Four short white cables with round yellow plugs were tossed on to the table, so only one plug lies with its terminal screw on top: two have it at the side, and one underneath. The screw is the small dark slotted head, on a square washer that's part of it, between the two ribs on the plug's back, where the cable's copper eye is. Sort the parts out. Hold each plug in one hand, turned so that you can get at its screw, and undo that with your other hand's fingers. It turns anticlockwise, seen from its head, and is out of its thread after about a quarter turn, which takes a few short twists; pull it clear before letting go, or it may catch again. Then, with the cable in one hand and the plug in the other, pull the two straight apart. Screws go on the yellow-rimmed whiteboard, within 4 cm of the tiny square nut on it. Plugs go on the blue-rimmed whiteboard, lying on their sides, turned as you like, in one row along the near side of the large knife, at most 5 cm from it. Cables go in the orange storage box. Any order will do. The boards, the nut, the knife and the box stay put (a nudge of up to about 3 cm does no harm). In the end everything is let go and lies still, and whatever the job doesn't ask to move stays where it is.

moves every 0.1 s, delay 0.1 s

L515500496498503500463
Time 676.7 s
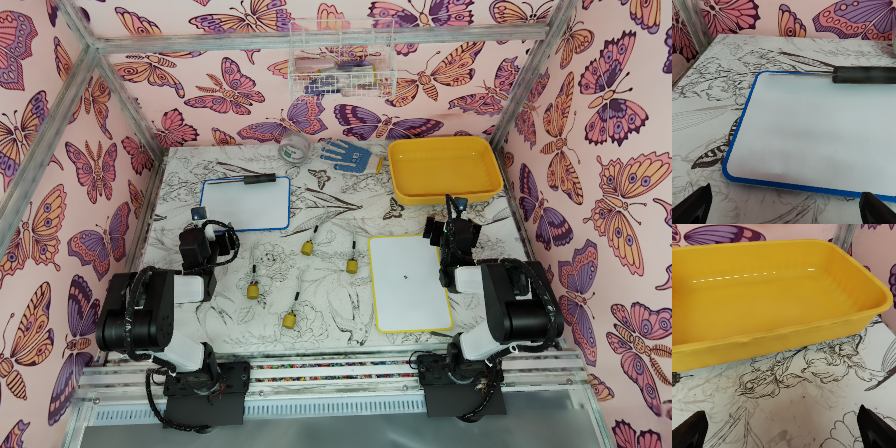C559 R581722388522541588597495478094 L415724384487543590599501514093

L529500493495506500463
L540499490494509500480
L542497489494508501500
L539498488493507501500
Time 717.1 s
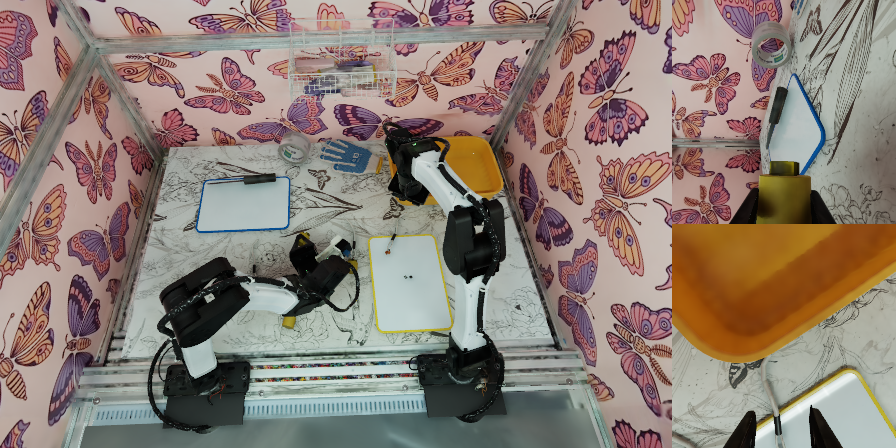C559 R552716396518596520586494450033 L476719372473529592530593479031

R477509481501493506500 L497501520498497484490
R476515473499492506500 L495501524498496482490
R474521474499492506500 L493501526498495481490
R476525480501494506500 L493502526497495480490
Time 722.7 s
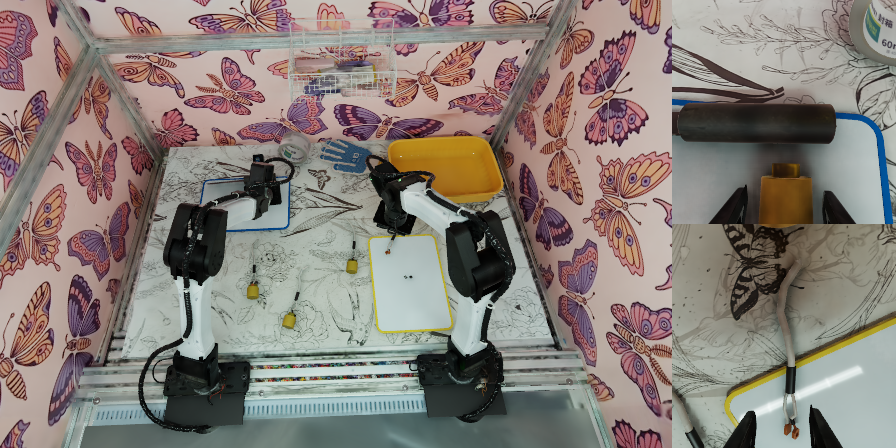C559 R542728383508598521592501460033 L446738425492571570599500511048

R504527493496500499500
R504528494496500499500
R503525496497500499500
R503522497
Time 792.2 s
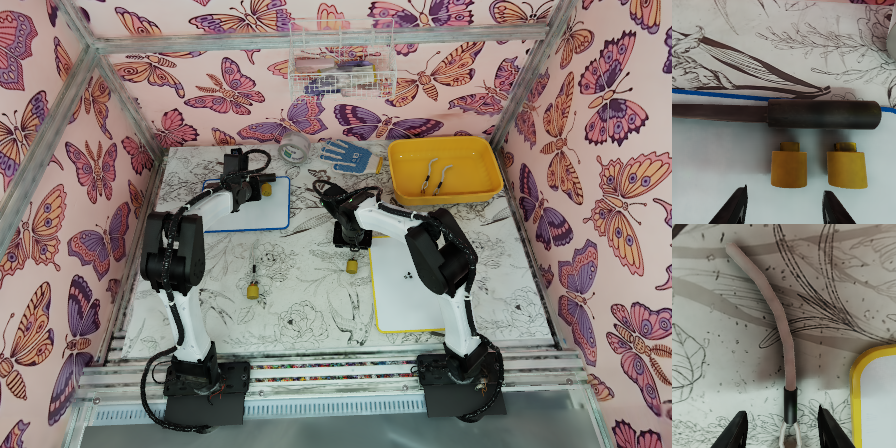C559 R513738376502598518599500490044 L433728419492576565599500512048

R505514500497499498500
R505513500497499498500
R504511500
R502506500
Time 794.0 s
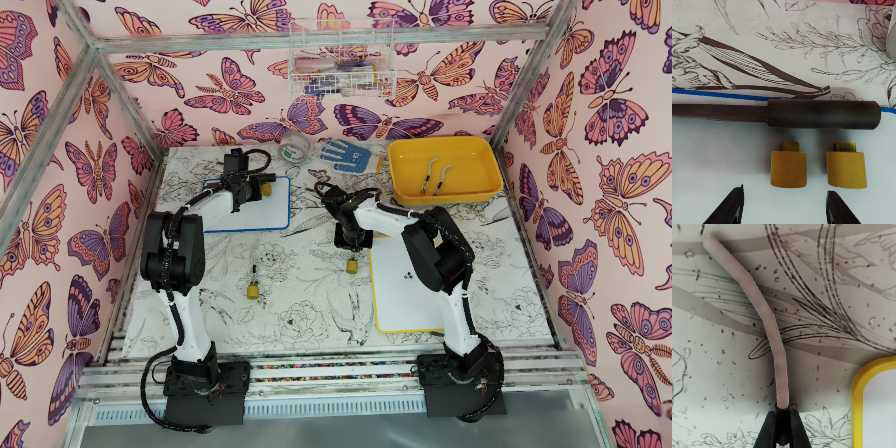C559 R514741376503599516600498491008 L434728418493577564599498512057

R498460505500502505493 L532479466498504481500
R496452510501504508493 L534476464498504479500
R497452511501505509493 L531481465497503480500
R497454513500506512493 L532486462496503479500
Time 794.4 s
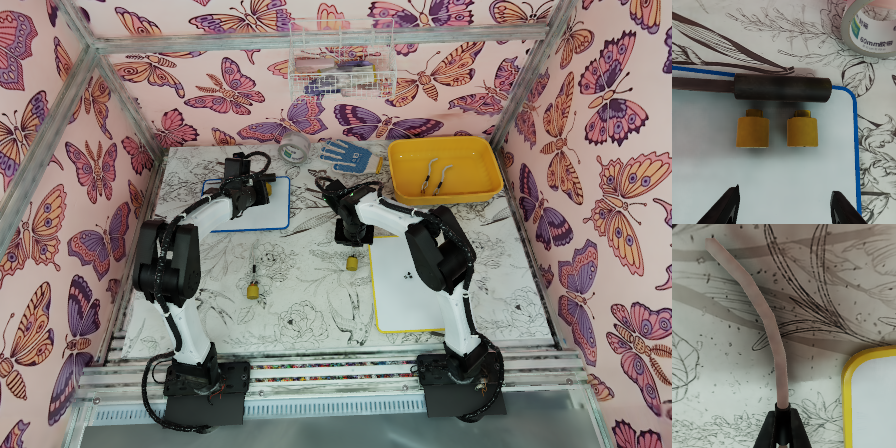C559 R514735377501599513599501489008 L444723410508576564598482509058

R496458513499507514493 L533488460495504478500
R496463512499507514493 L531489461495504479500
R495463513499508516493 L532484463496504479500
R492463514499509517493 L534482463497504478500
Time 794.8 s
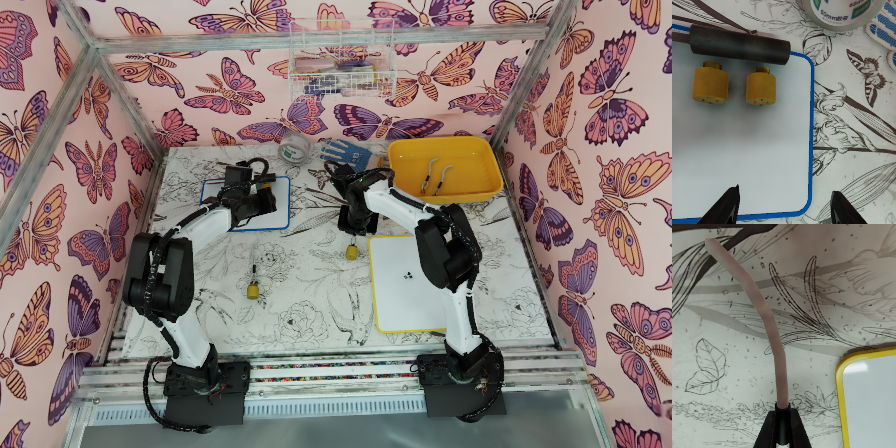C559 R514730381491599510598511482008 L452721400523576560593465508058

R492463514500509517493 L532483464497504479500
R491461516500509518493 L533481464498504478500
R491461516499509518493 L533479465498503477500
R491460516500508518493 L531480467498503479500
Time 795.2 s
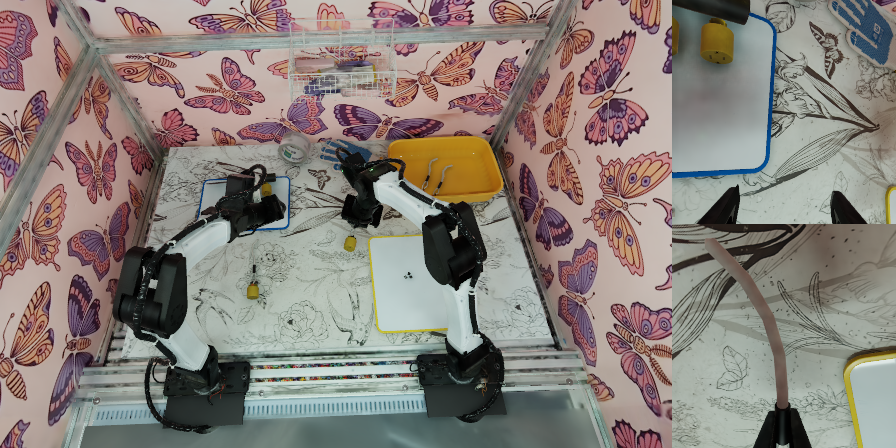C559 R514725385479597508594522473008 L461718391538572557586449507058

R492467511501506513493 L532479466498504478500
R493476505501504509493 L533478465498504477500
R493479502501502506493 L530480466498504479500
R493479502502501505493 L532479466498504478500
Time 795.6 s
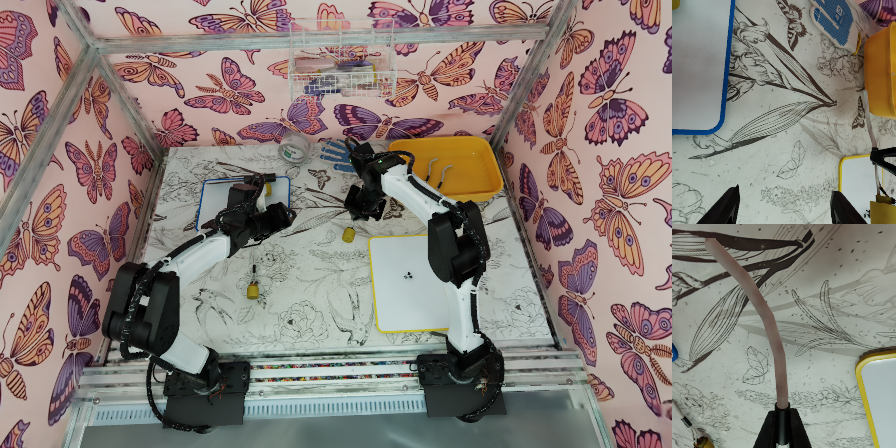C559 R514721387471596507590529468008 L471714381552566554575434507058

R494480502503501504493 L533478466498504477500
R495480503503501504493 L530480467498504478500
R496481503503501503493 L531478467498504478500
R497484503503501502493 L532476468499504477500
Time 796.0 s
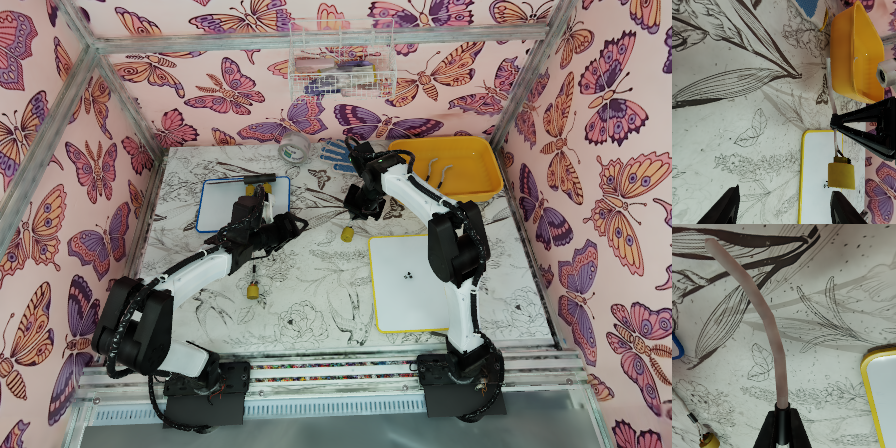C559 R513720388469595508589531467008 L480710372565556551562422507058

R498488501 L528478471499503479500
R500494500 L529482477499503481500
L528484485500502483500
R501503500 L526487488500502486500
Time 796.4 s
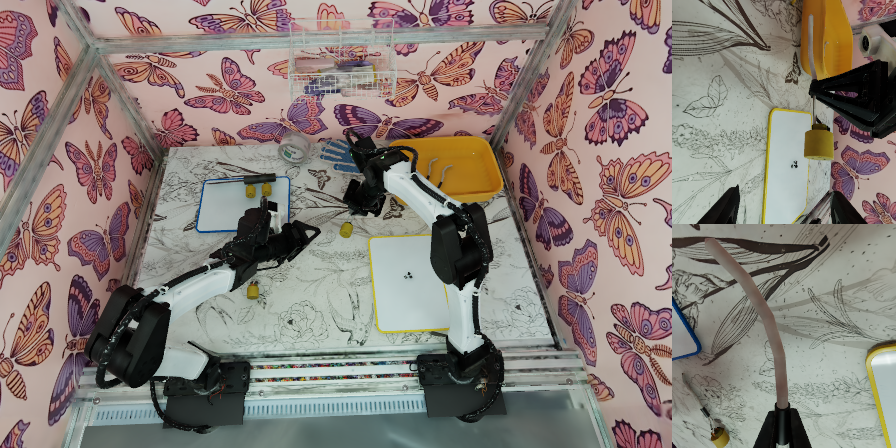C559 R512716388468594510588533467008 L490706365575546548549413506058

R500503500 L522494495500501490500
R500502500 L516501500499500494500
R500502500 L512504503499500496500
R500503501 L509501503500500497500
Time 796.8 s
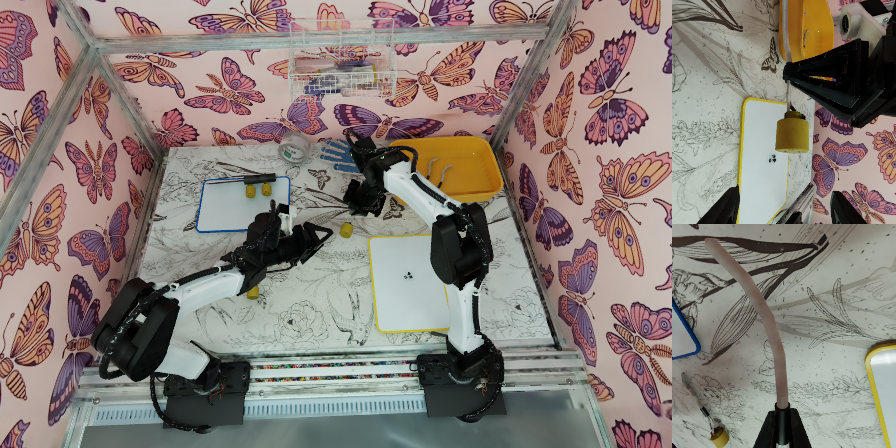C559 R512716388468594510588533467008 L496707364578541546543410507058

R500502501 L509497504502500496500
R500502501 L509493505503500496500
R500502501 L509493505503500497500
R500502500 L509493505502500497500
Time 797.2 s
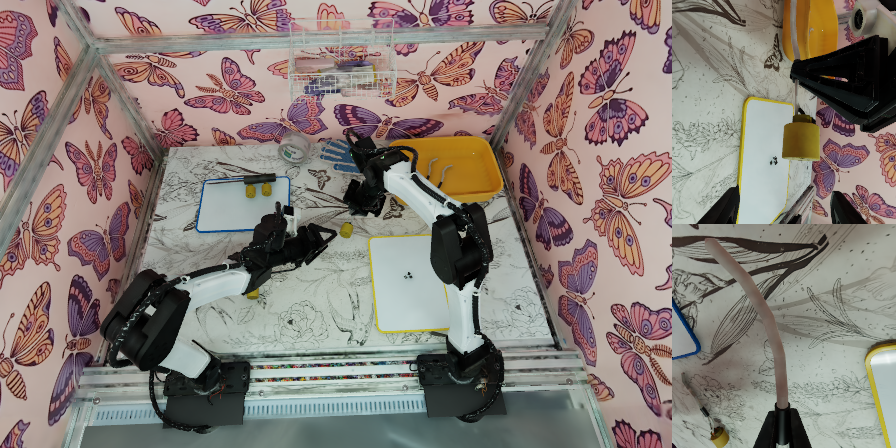C559 R512716388468594510588533467008 L499709365579541546542410508058

R500502501 L507493504502500497500
R500502501 L504493502502500497500
R500502500 L502493501
L501493500
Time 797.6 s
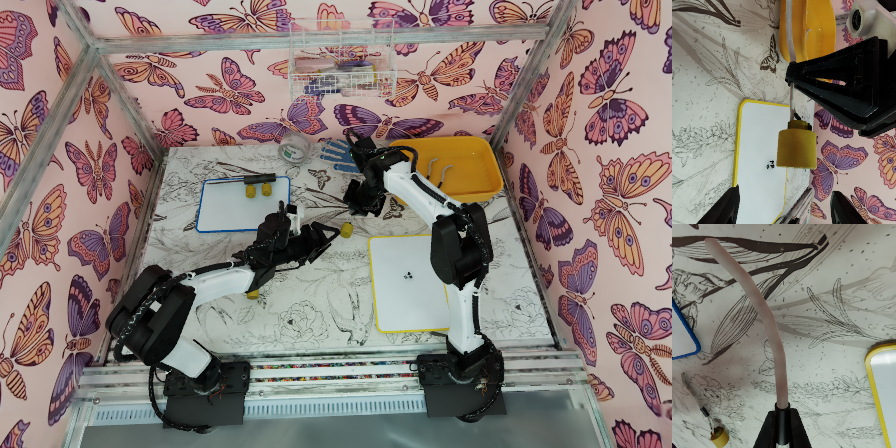C559 R512716388468594510588533467008 L500708366579540547541409507058

L501494500
L501495499
L501496499
L500497499
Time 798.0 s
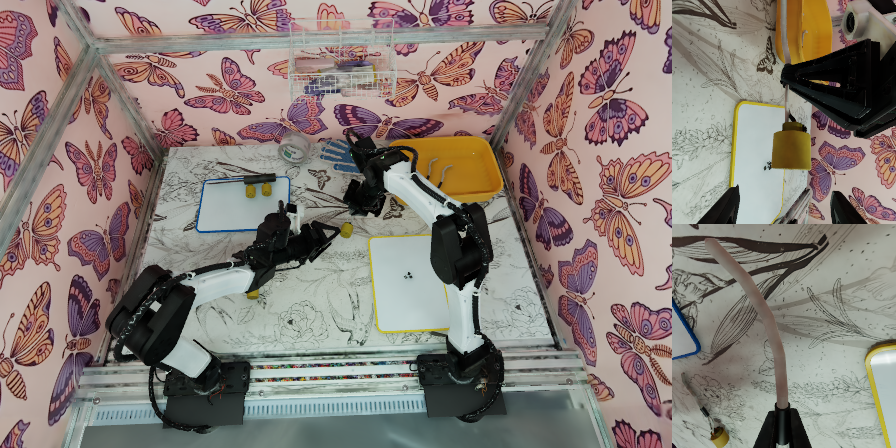C559 R512716388468594510588533467008 L501708367579538547540409507058

L500498499
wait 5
L507502503
L512504507501500500500
L516505510
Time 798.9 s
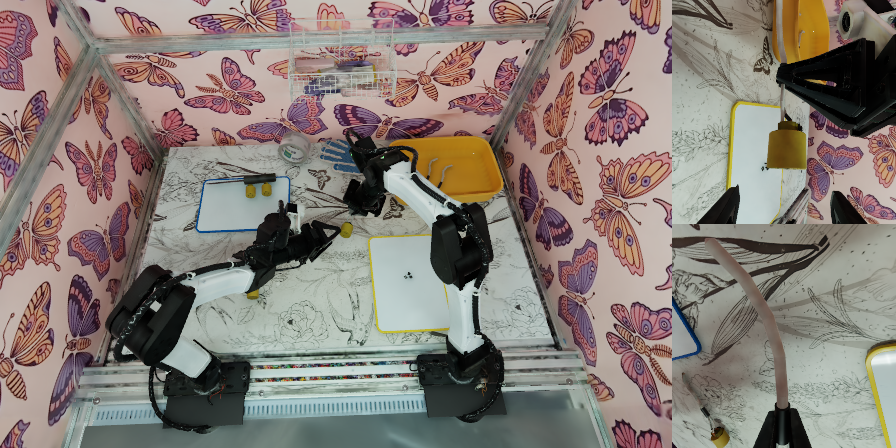C559 R512716388468594510588534467008 L502707366580537547540408506058

L515506512
L513504512
L511503511
L510503510
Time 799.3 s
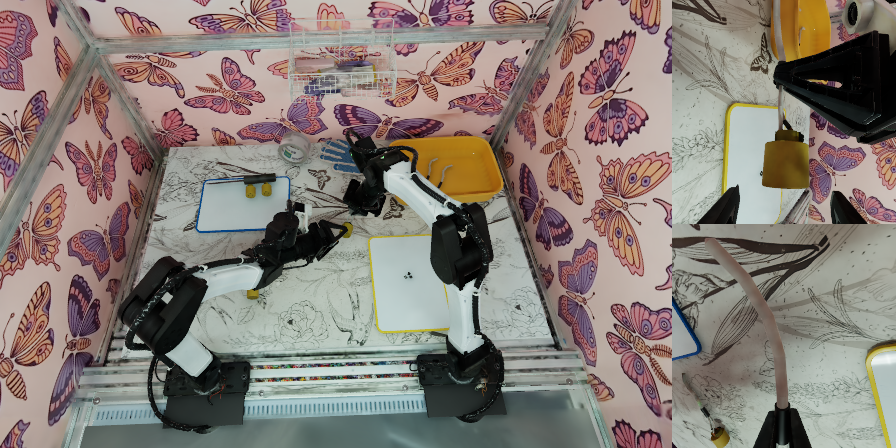C559 R512716388468594510588534467008 L506709369580537546540408505058

L510504509501499500500
L510504509
L510504509
L508503508
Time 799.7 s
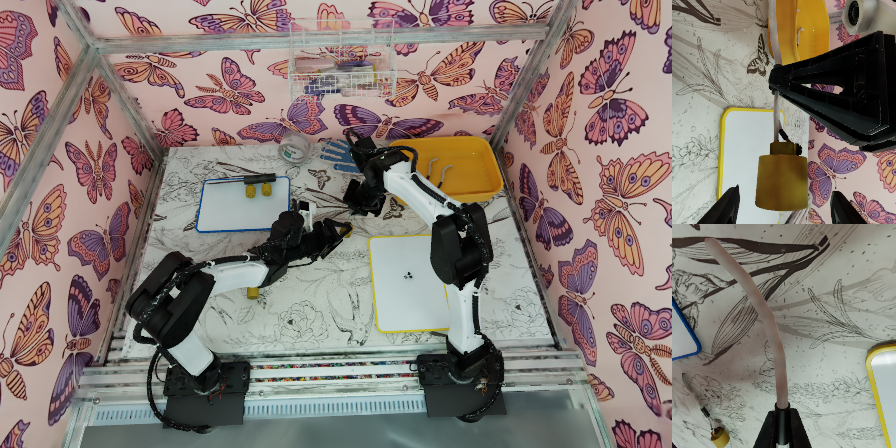C559 R512716388468594510588534467008 L508710370580537547540408505058

L505503507
L503503505
L503503505
L503503505
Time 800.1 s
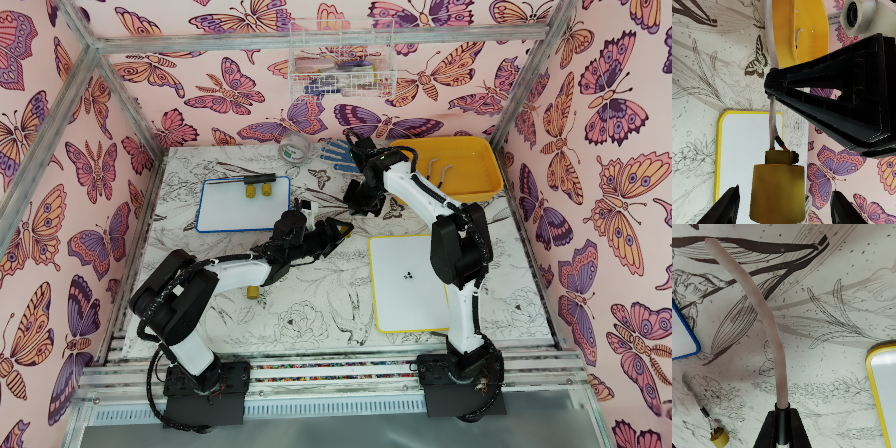C559 R512716388468594510588533467008 L509710371580537547539408504058

L502503504
L502503503
L501501501
hold
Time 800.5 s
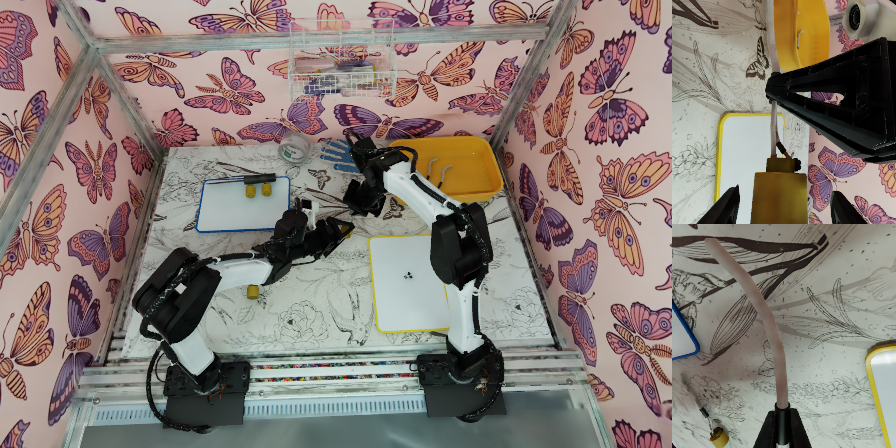C559 R512716388468594510588533467008 L510711372580537547540408505058

L500500501500500500460
L500500500500500500460
L500501500500501500461
L501497500501501499470
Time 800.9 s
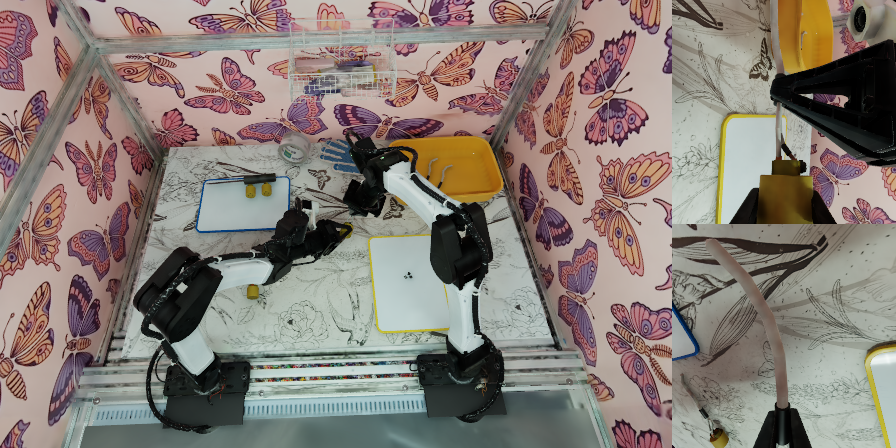C559 R512716388468594510588533467008 L509711372579538548541409506030

L501497500501501499470
L500497500501501499470
L500497500
L500497500
L501497500
L501497500
L501497500
L501497500
L502497499
L502497499
L501497499
L501497500
L501498500
L501498500
L501497500
R499499501500500501519 L501498500
R499499501500500501519 L500498500
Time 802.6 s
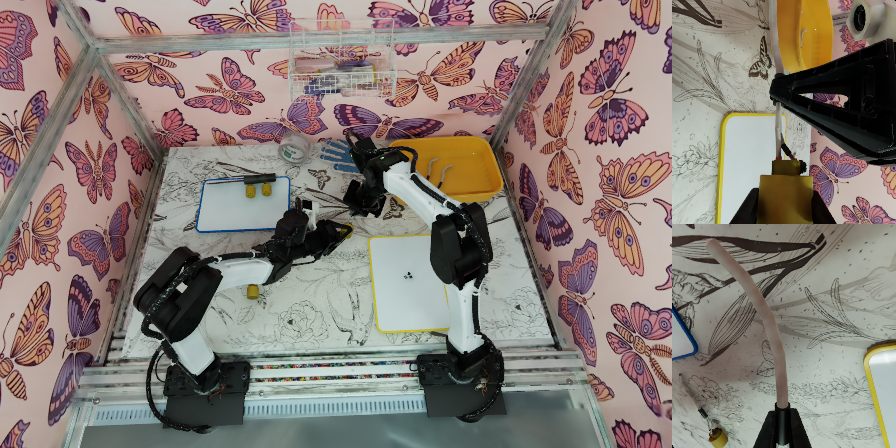C559 R513717388469594510589533467010 L510711372580538547540409505030

R500499501500500501515 L500498501
L497505501499498502490
L496508500497498503490
L496509500497497503490
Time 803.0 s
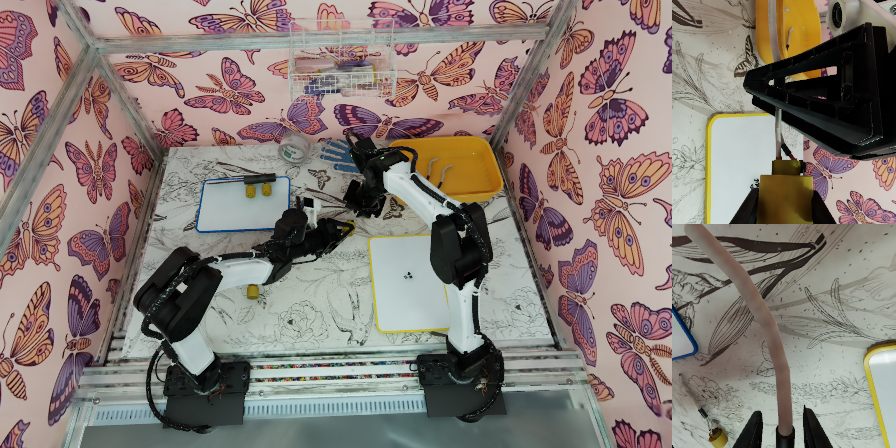C559 R512717388468594509589533467025 L511709372582534546537407501030

R505488496499501499500 L496508501497497503490
R510477490498502498500 L496508500497498503490
R513476478494505496488 L497507500498498503490
R514477470492507494489 L498504500
R512480474494507495494
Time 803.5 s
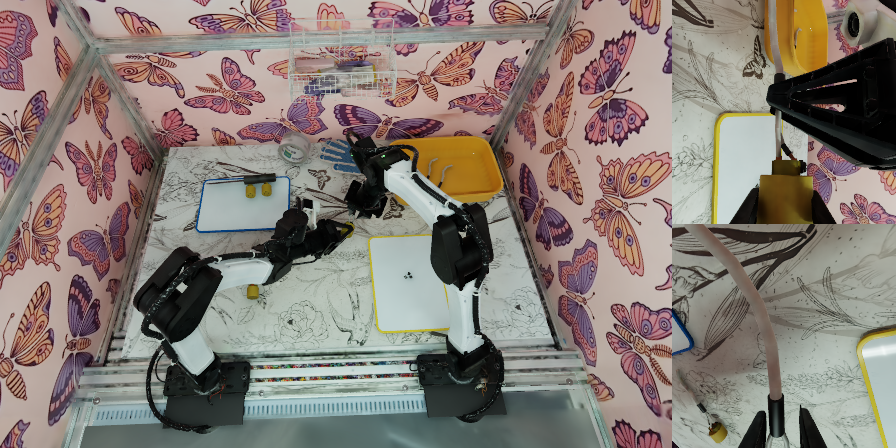C559 R514714385470595506588530463015 L510711371580537546540408504030

R510486473494506494500 L503506497501496496490
R509492477495505494500 L508510493503495492490
R509496479495505494500 L511514489503494489490
R509496483496504494500 L509514491502496491490
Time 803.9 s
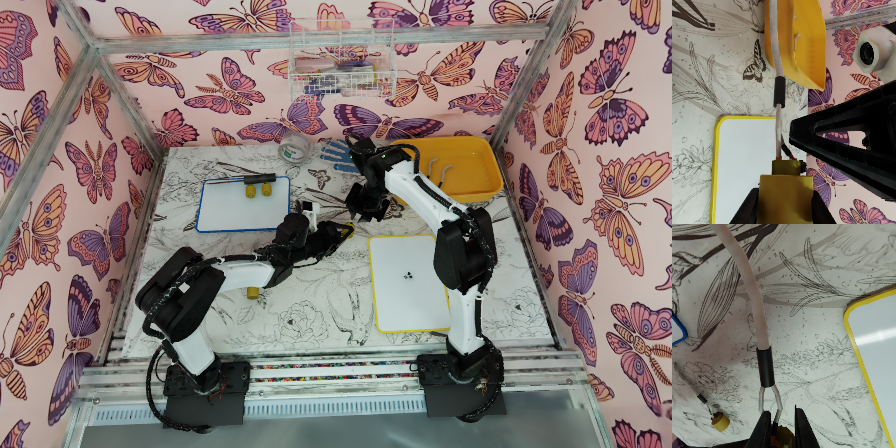C559 R515712379474596502587525458015 L512714370580534550537407504030

R509496485497504495500 L507507495502495490490
R509495486498503495500 L506499498504495489490
R508495486498503496500 L506501495504496490490
R508494487498502496500 L505506493502496492490
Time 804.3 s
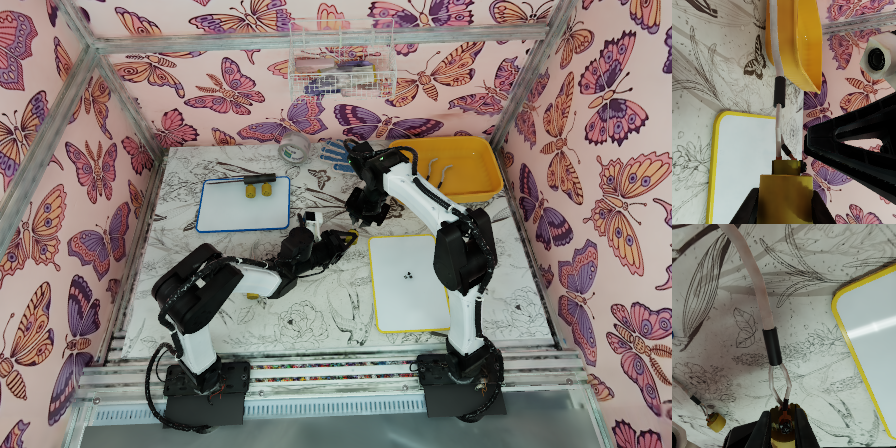C559 R515713377476597499586521454015 L514716369579527554530405504030

R508494487499502496500 L504506493502497492490
R508494487499502496500 L504504494502497492490
R508494487499502496500 L504505494502497492490
R507493490499502496500 L502503494502497494490
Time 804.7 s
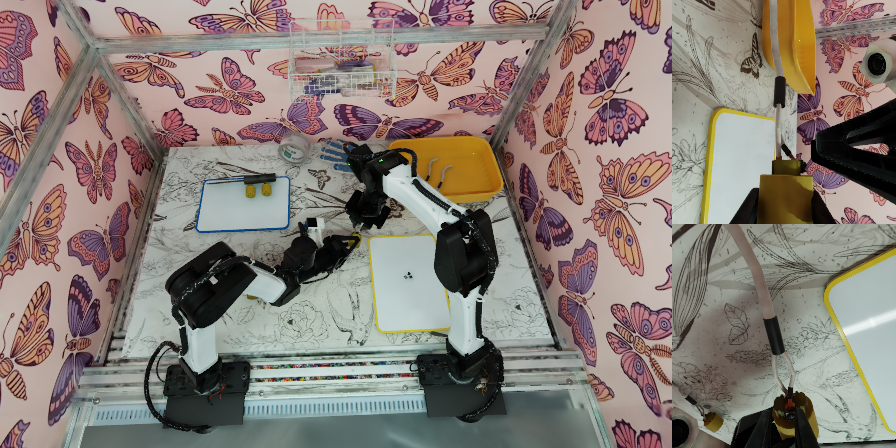C559 R516713374477597498586519453015 L515718368579522557525403503030

R507493492499501497500 L500502495501498496490
R507493493500501497500 L499501496501499497490
R506493494 L499502496
R506493494 L499503495
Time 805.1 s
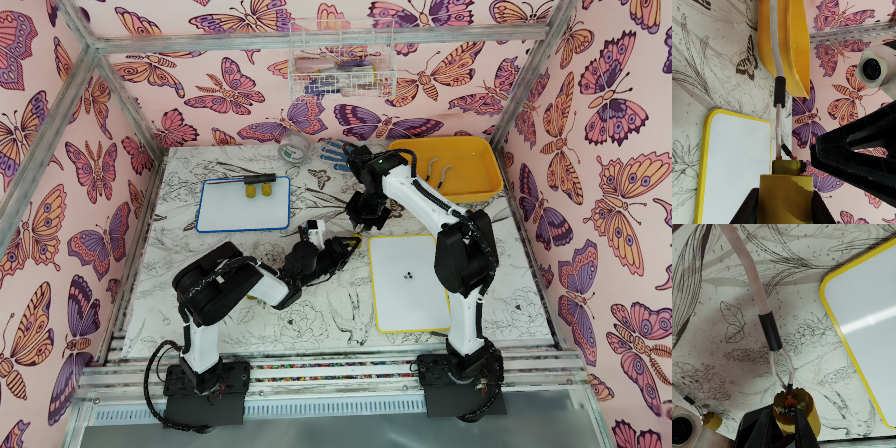C559 R516713374478598497586518452015 L516717368578519559523403501030

R505494495 L499505495
R504496496 L499506495
R503500497 L500504497
R501502498 L500501498
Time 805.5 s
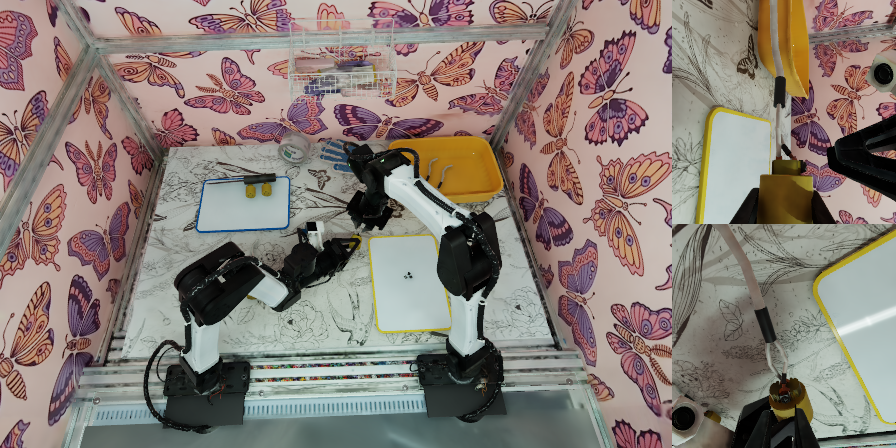C559 R517711373480598498586517451015 L515719367578519559522403502030

hold
hold
hold
hold
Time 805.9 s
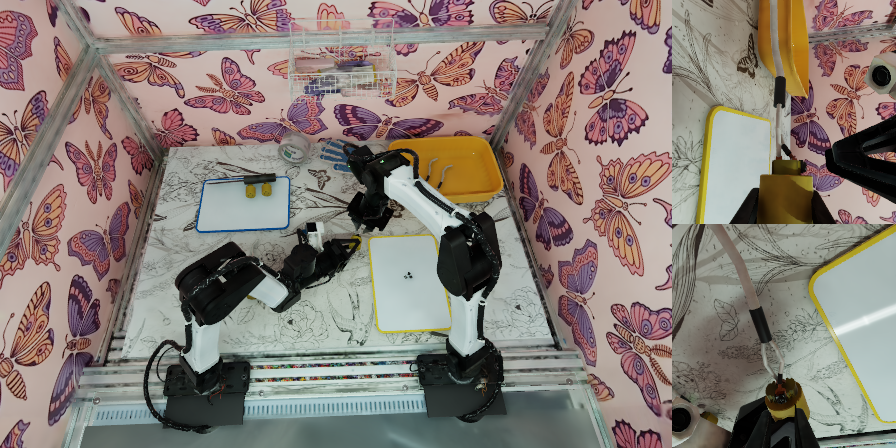C559 R518712372481598497586516451015 L515718367578519559522402502030

R498504501
R497507501500500499500
R496510501
R496510502
R496512503
R497513503
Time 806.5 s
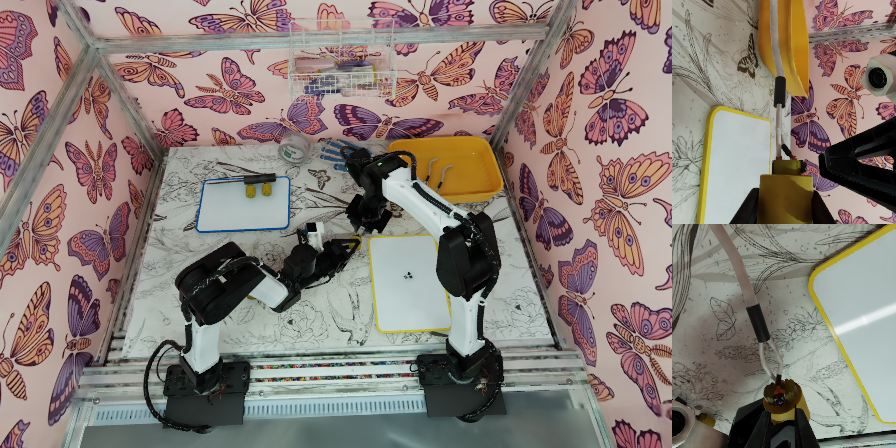C559 R517713371482598497586515451015 L515718367578519559522402502030

R496513504
R496511504
R497507505
R497506505
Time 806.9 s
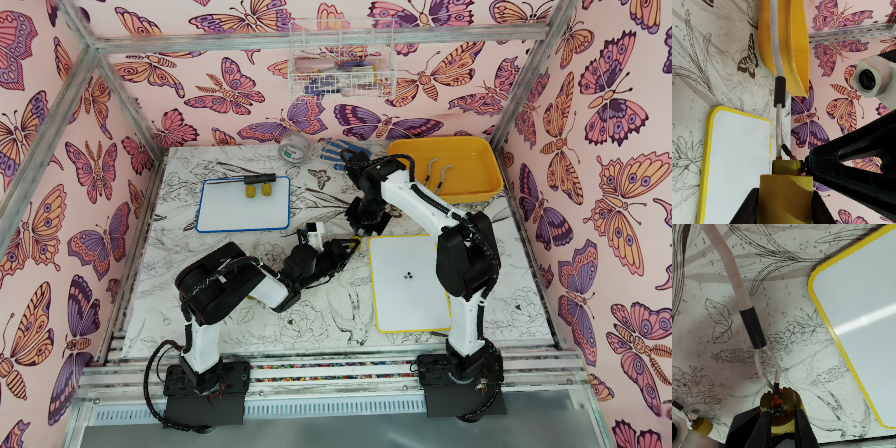C559 R517715371481598497586515451015 L515718367578519559522402502030

R498506504
R498506504
R498506503
R499506503
R499506502
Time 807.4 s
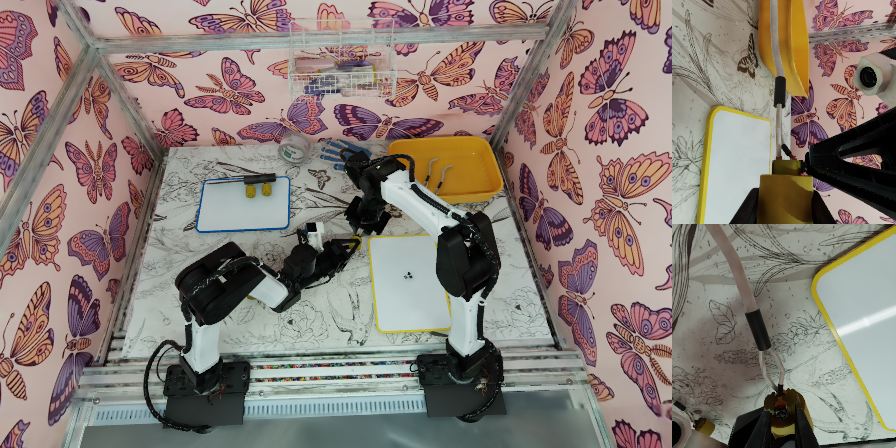C559 R516715372481598498586516452015 L515718367578519559522402502031

R500506501
R500505500
R500503500
hold
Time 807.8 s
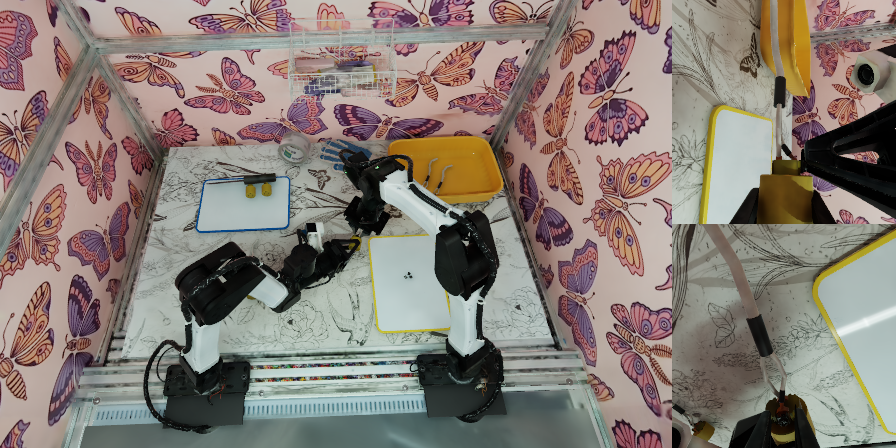C559 R516716372481598498586515451015 L515719366578519559522403502031

hold
hold
hold
R500500499500500500485
R500500499500500500485
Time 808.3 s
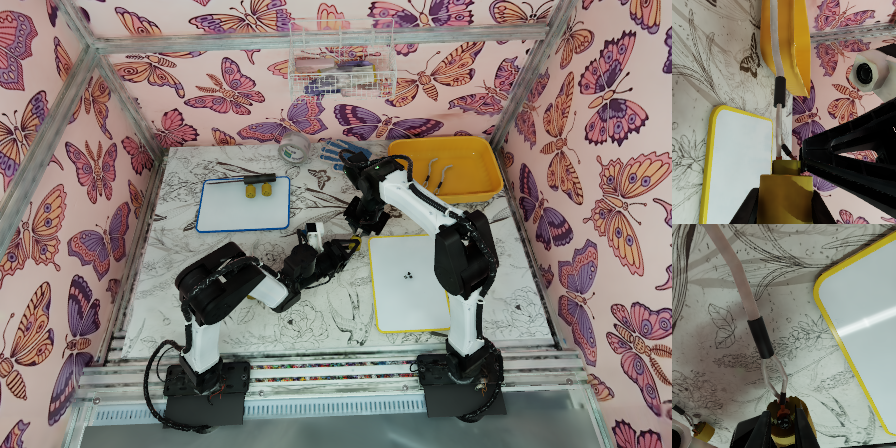C559 R516717372482598498586515451005 L515719366578520559523403503030

R500500499500500500495 L501498500
L501496501
L501496501
L501496501
R499498500502493500500 L501496501
R498498500503485500500 L501497501
R498498501505479500500 L501497501
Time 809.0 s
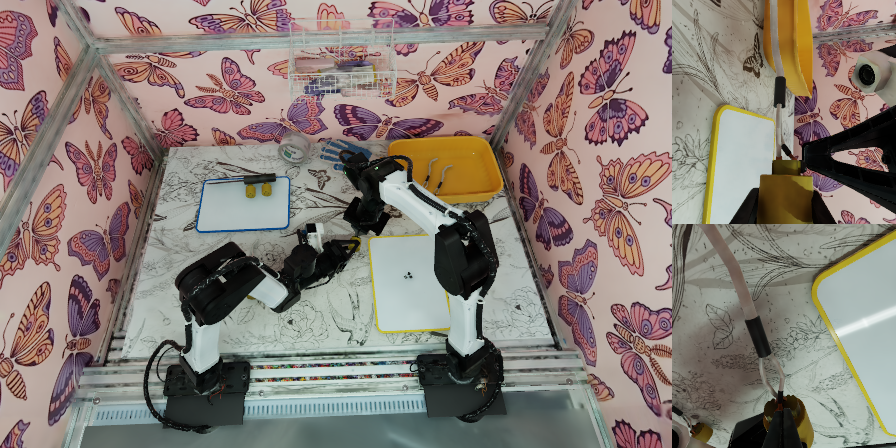C559 R516717372482598498588515454000 L515720366578520559523403503031

R498498501505475500500 L501497501
R497498501506473500500 L501497501
R497498501506471500500 L501497501
R497498501506471500500 L501497501
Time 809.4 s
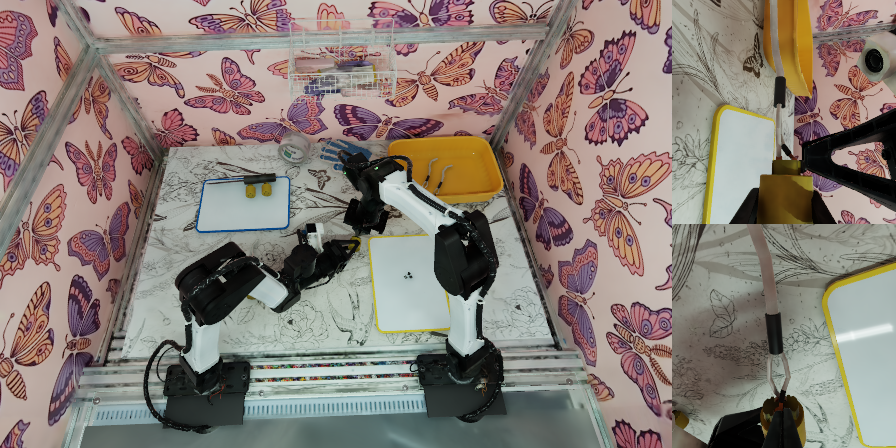C559 R516717372482598498595517475000 L515720366578520559523403503030

R497498501506470500500 L501497501
R497498501506470500500 L501497501
R496497502506470500500 L501497501
R496497501506470500500 L501497501
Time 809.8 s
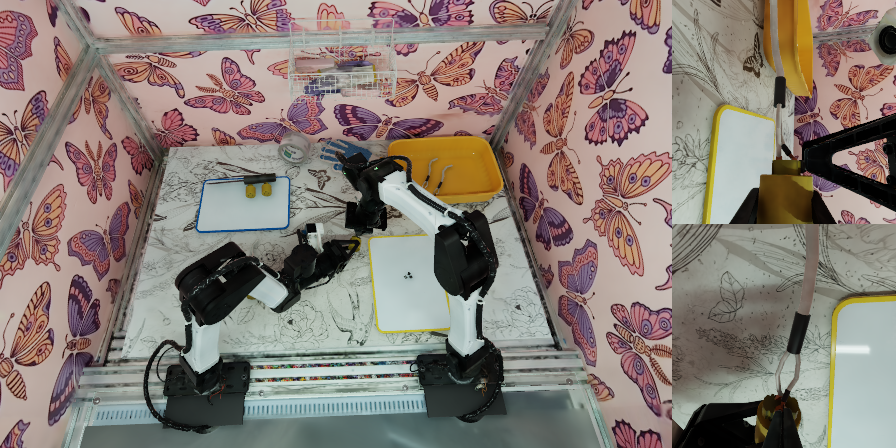C559 R516717372482598498598518501000 L515720366578520559523403503030

R496498501506471500500 L501497500
R497499501504478500500 L501498500
R497499501503485500500 L501498501
R497499501501491500500 L501498501
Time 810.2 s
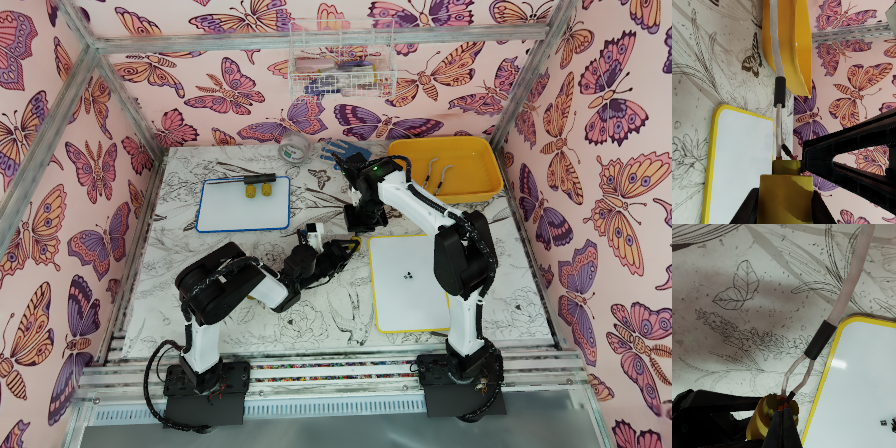C559 R515716372482598499596518522000 L515719366578520559523403503030

R497499501501494500500 L501498501
R497499501500496500514 L501498501
R497499501500497500514 L501498501
R497499501500497501511
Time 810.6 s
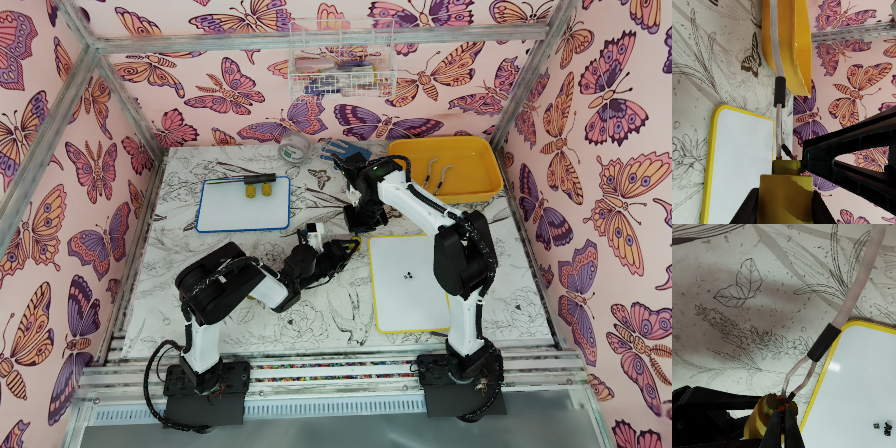C559 R515716373483599500595516526013 L515719366579519559522402502030

R498500498
R498500497 L500502500
R498500497 L500502500
R500493497 L500502500
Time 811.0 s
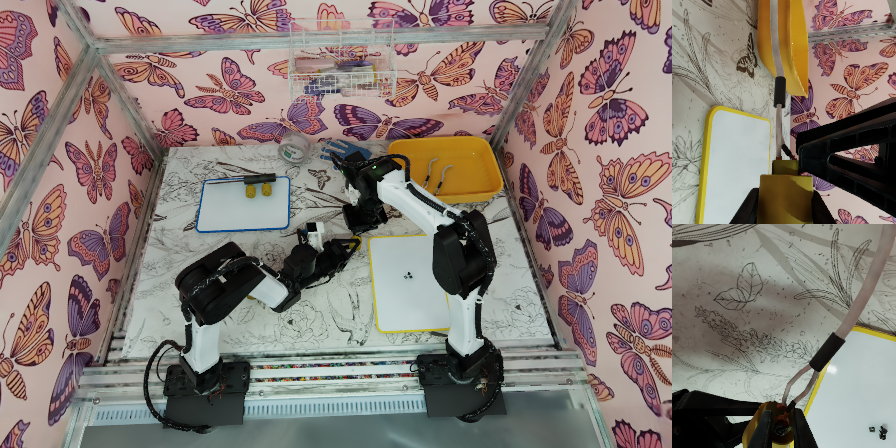C559 R515716373483599500595516528013 L515718367579518559521402502030

R501487497
R504485497 L500502500
R508486495 L499505499
R509491495494523500500 L498508498497500502490
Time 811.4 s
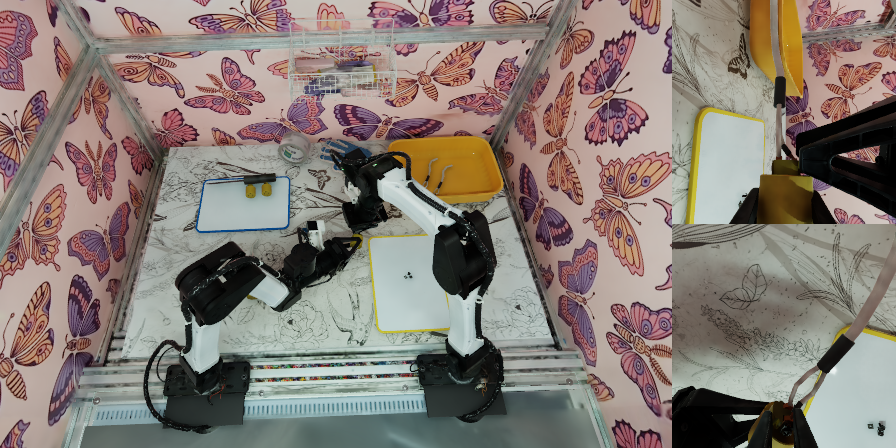C559 R515714373483598500594517529013 L516716367579516559520402500030

R508492495490546500500 L497509498497500503490
R507492496487565500500 L497509499497500503490
R506491497485575500500 L497509499497500503490
R505491499490558501500 L497508498497500502490
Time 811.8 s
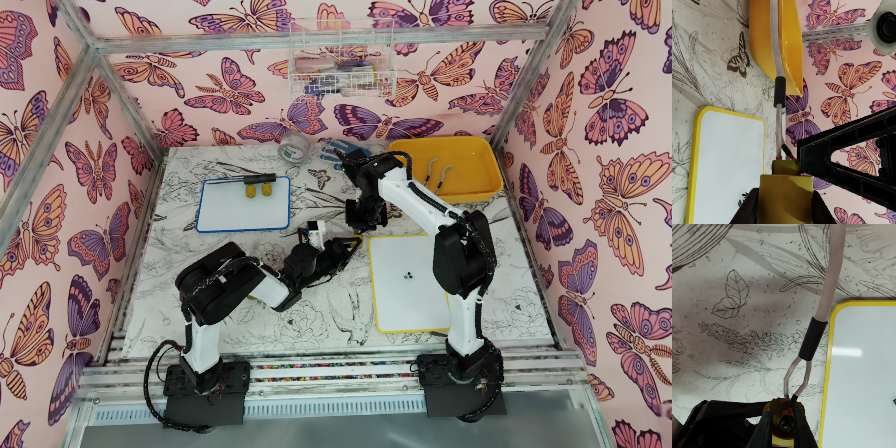C559 R516714372483599497597516483013 L516717367579517559520402500031

R504491501494538501500 L498507498
R504491501498521501500 L498504498
R504491502500513501500 L498503499
R505491503501508500500 L498502499
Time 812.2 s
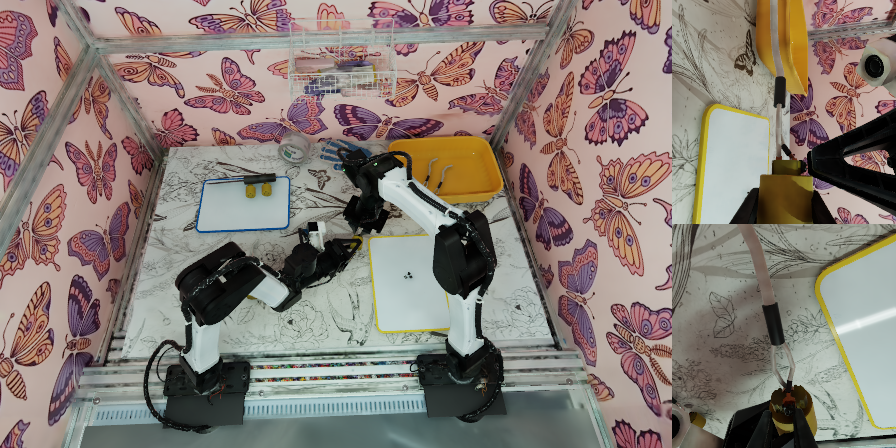C559 R516714371482598496589514456013 L516718366579518558522402502031

R505491503502506500500 L499502499
R505492503502504500500 L499501498
R504492503503502500500
R503492503503501500500
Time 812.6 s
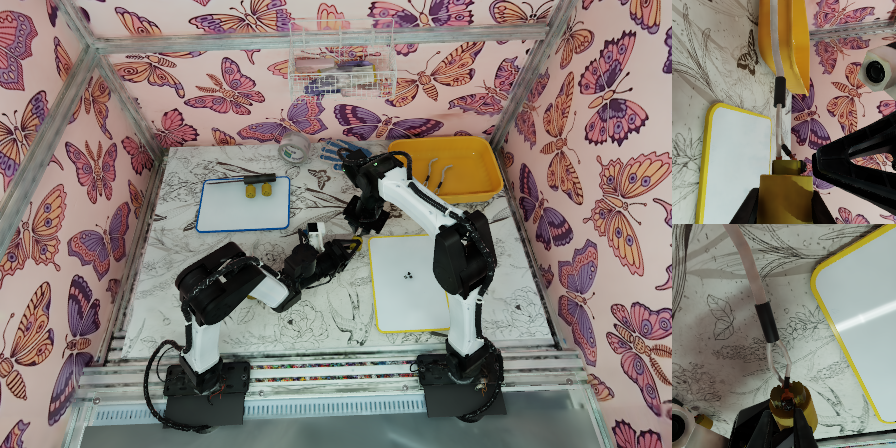C559 R516713371482598496587514452013 L516719366579519558522402502031

R503494503
R503498503
R502500503
R501500502
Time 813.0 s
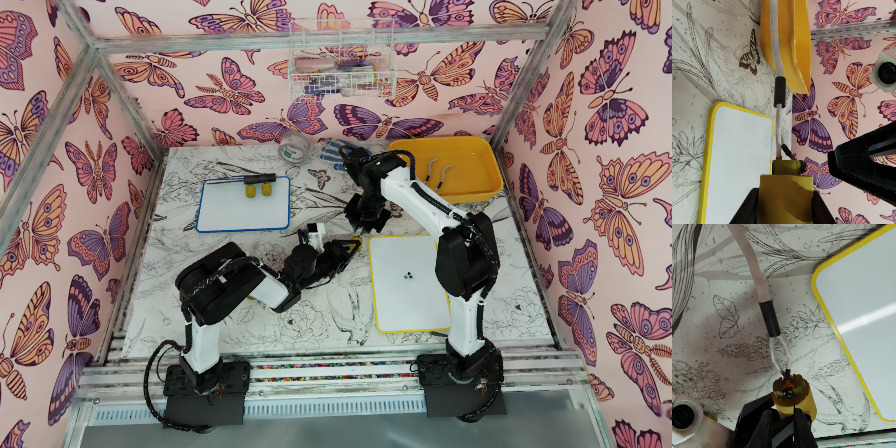C559 R516712371482598497586515451013 L516719366579519558522402503031

hold
hold
hold
hold
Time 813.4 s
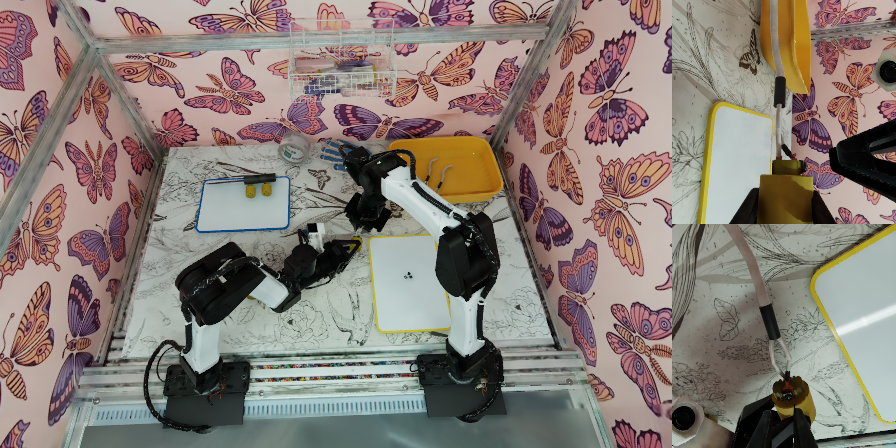C559 R517712372482598498586515451013 L516719366579519558522402503031

hold
R500506499499501500500
R501509499
R501512499499502500500
R501514498
R501515498
R500515499
R499514500
